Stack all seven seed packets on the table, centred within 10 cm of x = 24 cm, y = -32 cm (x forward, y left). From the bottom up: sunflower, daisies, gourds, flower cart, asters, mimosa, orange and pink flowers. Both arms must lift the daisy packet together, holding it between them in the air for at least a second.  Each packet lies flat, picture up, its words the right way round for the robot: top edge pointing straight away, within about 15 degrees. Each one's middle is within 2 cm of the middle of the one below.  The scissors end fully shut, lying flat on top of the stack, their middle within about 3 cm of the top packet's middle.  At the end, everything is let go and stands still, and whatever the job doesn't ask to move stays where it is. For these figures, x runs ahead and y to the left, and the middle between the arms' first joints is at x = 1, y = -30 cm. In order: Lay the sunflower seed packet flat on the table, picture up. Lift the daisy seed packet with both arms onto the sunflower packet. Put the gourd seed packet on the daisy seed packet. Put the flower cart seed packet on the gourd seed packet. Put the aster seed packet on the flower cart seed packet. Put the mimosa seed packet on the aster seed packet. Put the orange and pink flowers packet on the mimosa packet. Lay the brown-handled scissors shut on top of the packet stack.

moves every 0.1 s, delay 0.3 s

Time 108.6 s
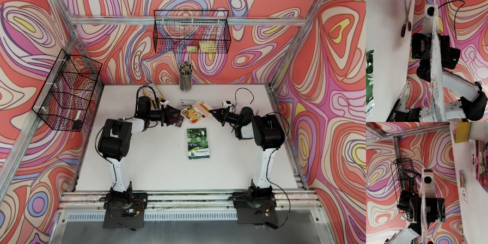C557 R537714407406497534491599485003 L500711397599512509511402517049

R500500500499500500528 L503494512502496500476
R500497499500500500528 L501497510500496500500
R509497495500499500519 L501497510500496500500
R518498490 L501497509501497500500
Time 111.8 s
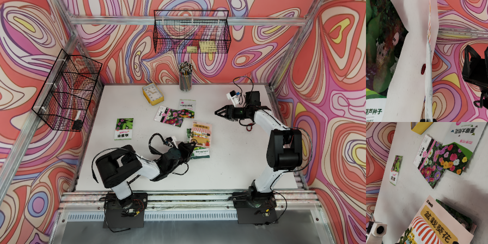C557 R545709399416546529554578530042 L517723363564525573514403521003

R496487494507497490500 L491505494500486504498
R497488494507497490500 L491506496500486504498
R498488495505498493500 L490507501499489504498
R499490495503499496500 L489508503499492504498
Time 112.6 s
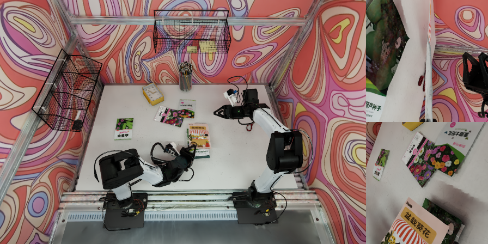C557 R545708399423555531563567539042 L516722359551523583510403521003

R498493498 L495505501500499504498
R500497499 L496504500
L497502500
L498502500
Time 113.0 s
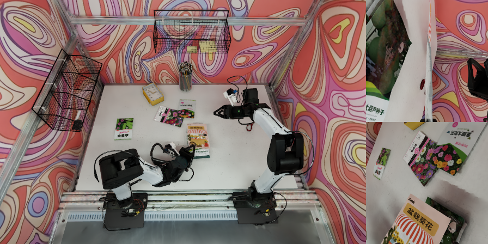C557 R544706398423555531564566540042 L515723359549525584511403522003

L498501499
hold
hold
hold
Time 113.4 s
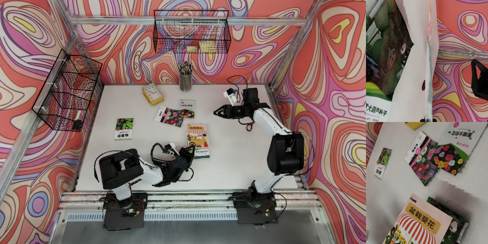C557 R544706397423555531564566540042 L515724359548525584512403522003

hold
hold
hold
hold
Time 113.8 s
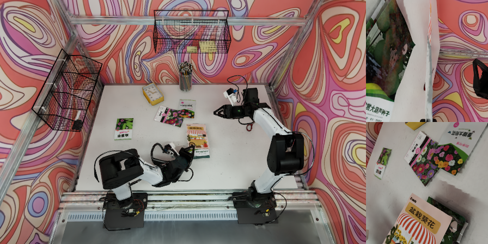C557 R544706397423555531564566540042 L515724359548526584514403522003

hold
L505507498501501496498
L509515497502503494498
L506522497500502497498
L503522497499502500498
L504510498494502501518
L506509499489502504518
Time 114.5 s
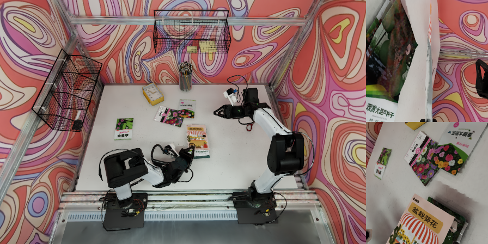C557 R544706397423555531564566540042 L515728359548526584514403522003

R500501500500500499500 L505512499483501507514
R501502501 L507512500481501508500
R503503499505498492500 L503518500479500510511
R505504497510496485500 L498525499477500513510
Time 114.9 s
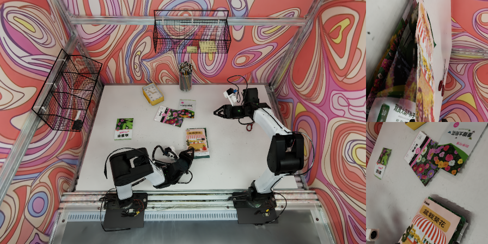C557 R544706397423555531564566540042 L515733358548532582519405527019

R506506494513495480500 L491523490482500511505
R506505492515494477500 L487516482488500507500
R505507491516495475500 L483509474492500504500
R506512489515495474500 L481505470495499502500
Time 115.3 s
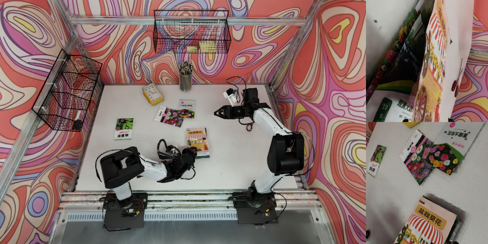C557 R545707397426559533567559544042 L517735359545549575526413541029

R504517488514496474500 L483492473497499501500
R503519490514496474500 L484480481498497501500
R500517493513497475500 L481470495497495502493
R499514496514498477500 L477468504494495504493
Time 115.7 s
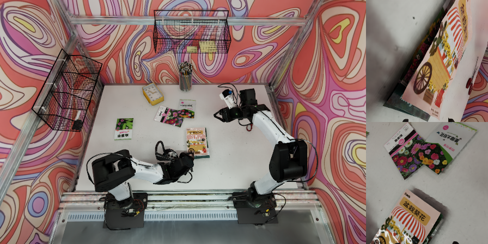C557 R545706395437567539574535558042 L512736351544556570530417547029

R499511499513499481500 L478471509493495506500
R499510501513500481500 L473477515491496507492
R498509504513501481500 L468485516489497508492
R497507504512501483500 L469491515489499508500
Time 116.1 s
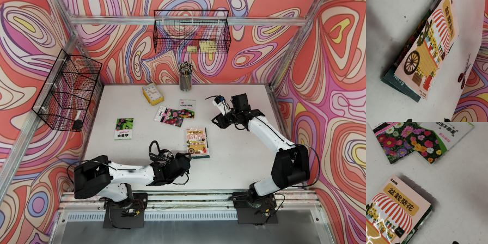C557 R543710390450575544575511566042 L508725349544556570528417549023

R497507504512501483500 L472491516490500507493
R496506505513502484500 L474491519490502506493
R494505505513502484500 L475490522490502506500
R493505505513502484500 L477488526491502505492
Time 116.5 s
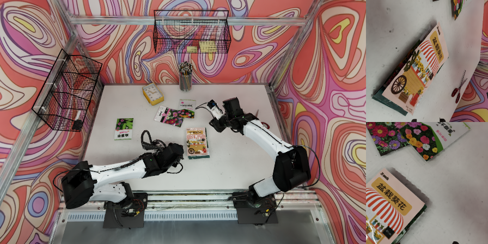C557 R540712390461577551573491568042 L498718356537563569528422556014

R492505506513502484500 L481488527491503504492
R492507507512502483500 L481491530491503504500
R496509506509503487500 L489498519492504503500
R494513506508503486500 L492499520492504503500
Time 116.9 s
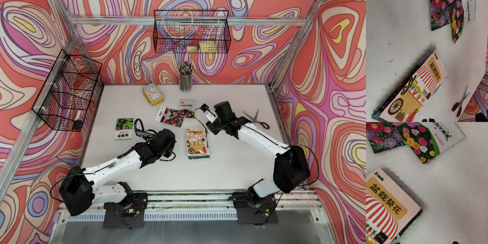C557 R535712389470575559568473568042 L488714365531569565529428563000

R489512505509502486500 L492498525492504503500
R483513504509500484500 L488495537492501503500
R487511504507501487500 L492496529494502502500
R487507507509502487500 L495498527493502501500
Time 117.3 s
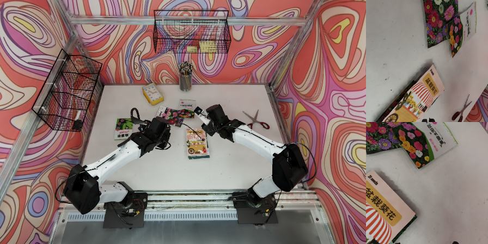C557 R532713389478572566563459566042 L483712374529574560531433567000

R483502509511502487500 L496500530492502502500
R476501509512500486500 L494500540492500502500
R482500508510500489500 L495501531493501501500
R483500509511501488500 L497503529493501501500
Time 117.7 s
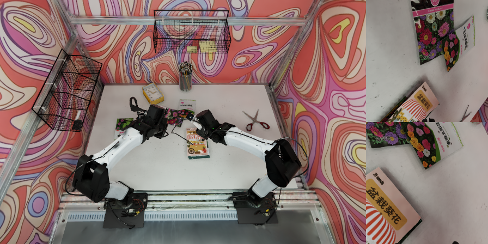C557 R526717388486571569554447566042 L479711384526578557532438571000

R482500509512501487500 L499505531492500502500
R474501508513500485500 L500505541492499502500
R481501507510500488500 L499506530493499502500
R482501508510501488500 L500510527492499502500
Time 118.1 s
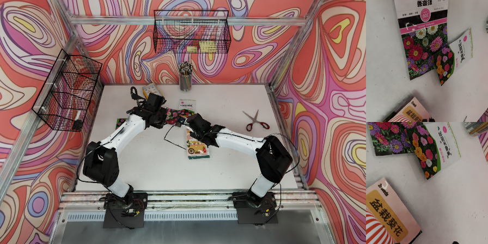C557 R519718389491567574545436563042 L478711396524582553533442575000

R481500509512501487500 L502511529491499502500
R474501508513500485500 L504512537491499502500
R468506505513498483500 L505519538490498503500
R468506505513498483500 L505523532488497504500
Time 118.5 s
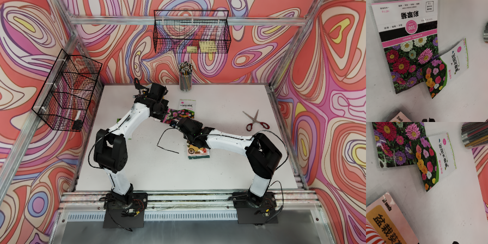C557 R512719389496562579534427559042 L479711407521585549534447578000

R471506506512498485500 L505523527488497504500
R482503506510500489500 L501519514490497503500
R489501506509501490500 L498522505491497503500
R493500506509502491500 L497522502491497503500
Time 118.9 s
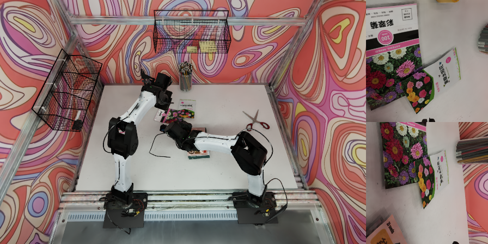C557 R501721390499554584519418553042 L482714422519587545534452581000

R492501504509501492500 L499523506493496502500
R492503503508501492500 L499524507493496502500
R493504502507501493500 L498522504493496502500
R494504503506502494500 L499518505495497502500
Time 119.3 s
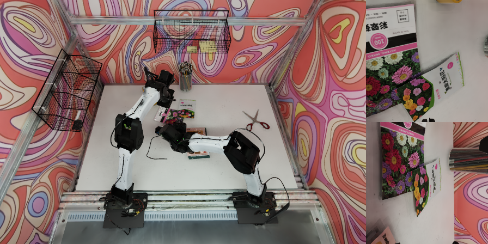C557 R497722391501549587510413548042 L483718425517590540535457583000

R495503503506502495500 L499516504495497502500
R494502503506502495500 L499517504495497502500
R494503502506502495500 L499518504495497502500
R495504501505502496500 L499518502495497502500
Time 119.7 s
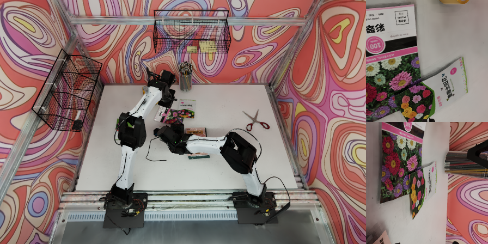C557 R495722391502545589504411545042 L484722427516591537535460585000

R497504501504502497500 L498515500495497502500
R499503501504502497500 L498512499496497501500
R499504501503503498500 L498510499497497501500
R500504501503503498500 L498510499497497501500
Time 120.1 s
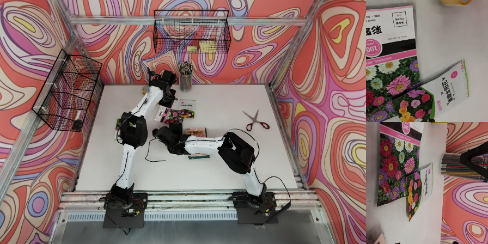C557 R493722392503543590501410543042 L485724429515592536535461585000

R500505501503503498500 L498510499497497501500
R500505500502502499500 L498510499497498501500
R500502500 L499508499497499501500
L500504500
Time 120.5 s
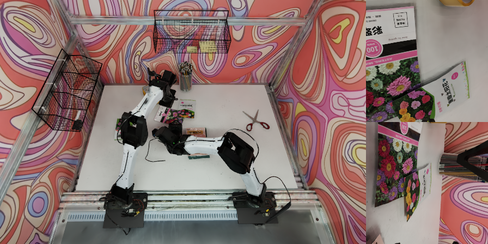C557 R493722392504541591500409541042 L484724429514592536534462586000

hold
L500498500
hold
hold
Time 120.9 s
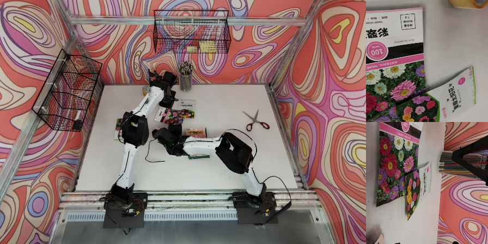C557 R493723392505540591500408540042 L484727428513594533533465588000

R499513506 L501513503
R500526512 L502528506
R500527512 L502530506
R502531513 L503536508
R504528515 L503534509
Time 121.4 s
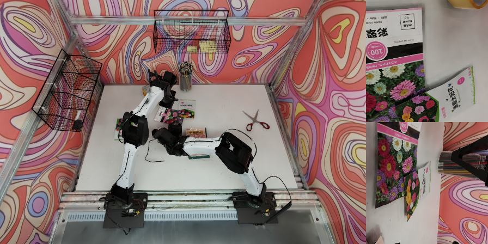C557 R493724392505539592501408539042 L484727429513593533533464588000

R505527515 L504532510
R505525511 L503526507
R504523509498499498500 L502522506
R504521507498499498500 L501519504
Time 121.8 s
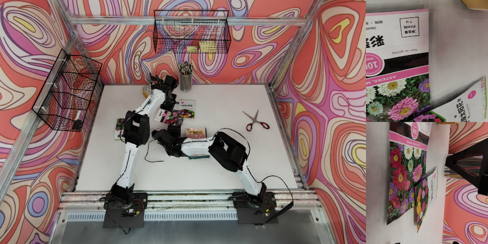C557 R492731396505538592502408538042 L485737430512594532533466588000

R505521507498499498500 L501518503
R505518507498499498500 L500518502
R505516507498499498500 L500518501
R505515506498498498500 L500518501
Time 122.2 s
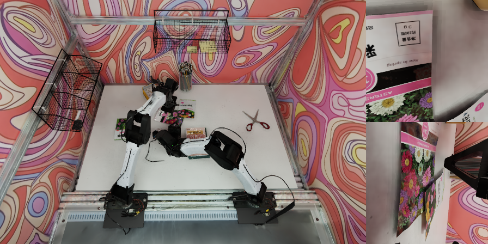C557 R492736398506538592502408538042 L485742431513594533533465588000

R504516506497498498500 L500517500
R504515506497498498500 L500516500
R505514504497499498500 L500514500
R505511503498499498500 L500511500
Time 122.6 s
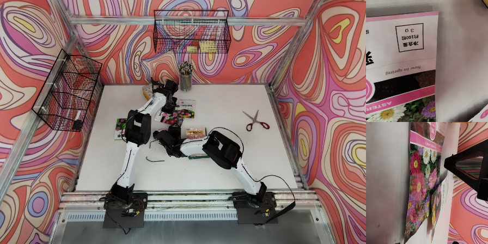C557 R492739399506538592502407538042 L485745432513593533533464588000

R504508503 L500510500
R504507503 L499509499
R505508503498499498500 L499509499
R505508502497499498500 L499509499
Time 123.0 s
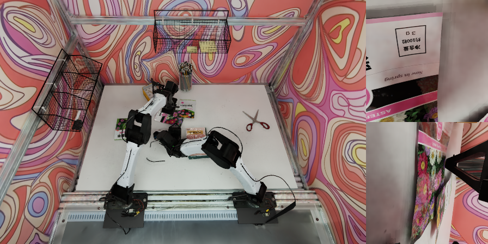C557 R492741400506538592502408538042 L485746432513593534533464587000

R505508502497499498500 L499508499
R504507500 L499507499
R503506499 L499506498
R502506498 L499506497
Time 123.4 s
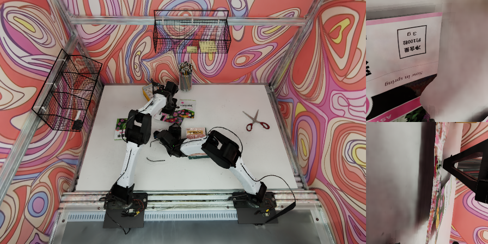C557 R492741400505539592502408538042 L485747432513593534532464587000

R502504498 L498506496
R502503498 L498506496
R502503498 L498506496
R502503498 L498505496
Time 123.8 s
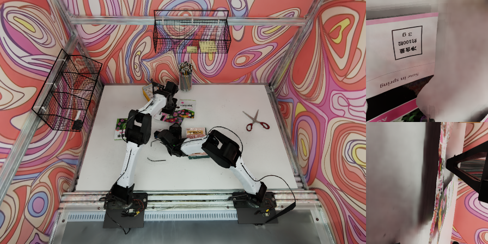C557 R493742401505540592501408540042 L486747433513593535532462587000

R502503498 L498505496
R502503499 L499504497
R502503498 L499504497
R502503499 L499504497
R502503498 L499504497
R502503499 L499504497
R502503499 L499504497
R502503499 L499504497
R501503499 L499504497
R501503499 L499504497
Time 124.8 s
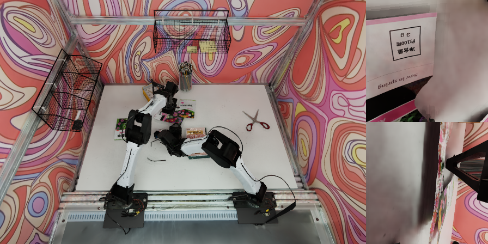C557 R493742401505539592501408539042 L486747433514593535532462587000

R501502499 L499503497
R501502499 L499503497
R501502499 L499503497
R501502499 L499504497
R501502499 L499503497
R501497499 L499503497
R501492499500501499500 L499503497
R501493505 L499503497
R501494511 L499503497
R500494520 L499503497
R500494528 L499503497
R500494534 L499499497
R497494535502500503500 L499496497
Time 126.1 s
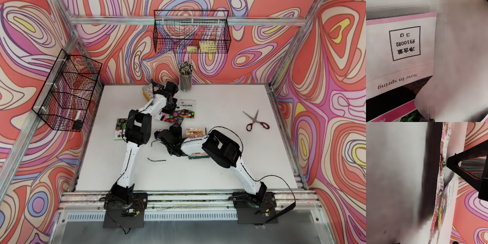C557 R493742401506540591500409540042 L486747433514593535533462587000

R494492524504500503494 L499489497
R492490514506499503495 L499482497
R491487507507499503461 L499473497
R491484505509500505464 L500465499
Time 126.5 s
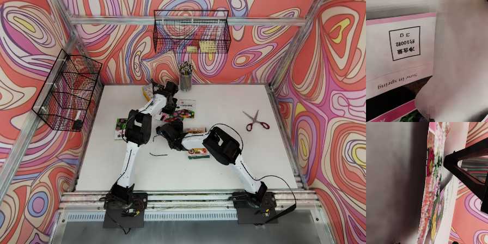C557 R495742408508542590498409542041 L486747433513593535533463587000

R490480505510500506486 L501458503503499499500
R491486501507498503500 L503453507505499498500
R492482502506498503500 L505449512508499497500
R493478503506499503500 L506446515510499496500
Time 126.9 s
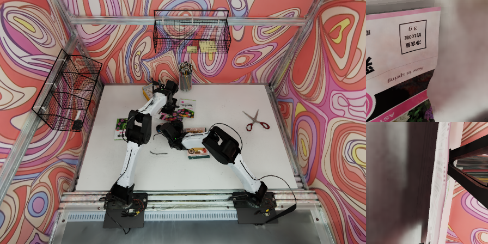C557 R496741410509539592499408539005 L484746430511595528534470589000

R490478492505499503497 L506452516511499496500
R487477481505499503497 L506459516511499496500
R484476473505499503497 L506465516511499496500
R482476471505499503497 L507466518512499495500
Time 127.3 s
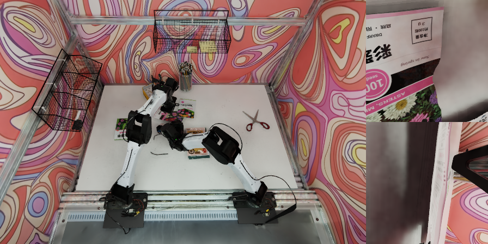C557 R496741410508537592499407538004 L484741428509596525534474590000

R483476476504499504497 L508464520513499495500
R488477485504499504497 L508463521514499495500
R490477489504500504497 L507465519513499495500
R490477490504499504497 L506469515511499496500
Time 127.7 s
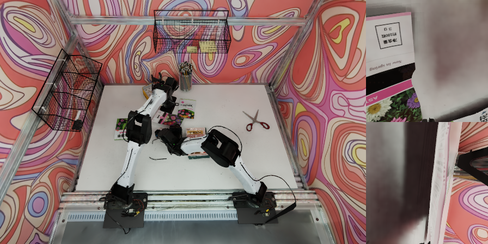C557 R494741402509536593497407537004 L483740427509597523535476591000

R489476490504499505497 L505471511509499497500
R488476489504499505497 L503475507507499497500
R487476490504499505497 L502483504504500498500
R487477490504499505497 L501494501
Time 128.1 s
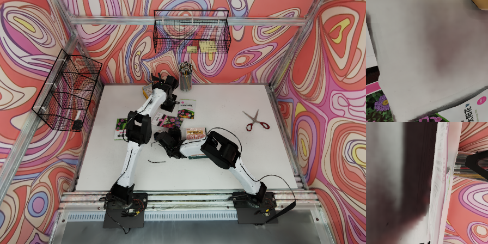C557 R493741398509536593497407536004 L485737430511595528534470589000

R487477490504499505497 L500504499
R488476493503498505497 L499509497
R488476495503498505497 L499510496497500501500
R489477497503498505498 L499510496497500501500
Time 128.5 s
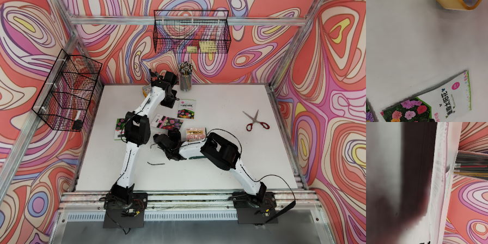C557 R493741395510536593497407536004 L486729433513593535533462587000

R489478498504498505498 L499510496497500501500
R488478499504498506497 L499510496497500501500
R488478499504498506498 L499510497
R489478500504499506498 L499509497
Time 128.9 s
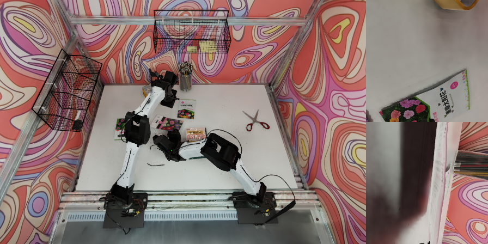C557 R493741394510536593497407536004 L486729433513592536532462587000

R490479501504499506498 L500509498
R493481503504501506497 L500508498
R495484505504501506498 L500507499
R496488505503501506498 L500505499
